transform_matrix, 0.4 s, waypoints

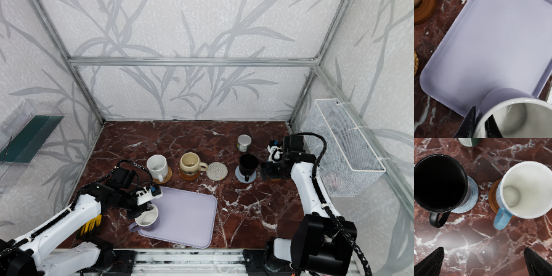R 299 -338 153, 40 6 -92, 13 -99 0, 93. L 177 164 91, 15 -47 -87, -94 -33 2, 13. Camera -124 -62 877, 64 0 -77, 0 -100 0
right matrix: 0.908 0.132 0.398 0.299 0.119 -0.991 0.057 -0.338 0.402 -0.004 -0.916 0.153; gripper: 0.093
left matrix: 0.299 -0.943 0.146 0.177 -0.816 -0.332 -0.474 0.164 0.495 0.022 -0.868 0.091; gripper: 0.013

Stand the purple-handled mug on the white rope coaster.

right matrix: 0.908 0.134 0.398 0.299 0.121 -0.991 0.058 -0.338 0.402 -0.005 -0.916 0.153
left matrix: 0.287 -0.943 0.169 0.184 -0.804 -0.333 -0.493 0.159 0.521 0.006 -0.853 0.103; gripper: 0.000
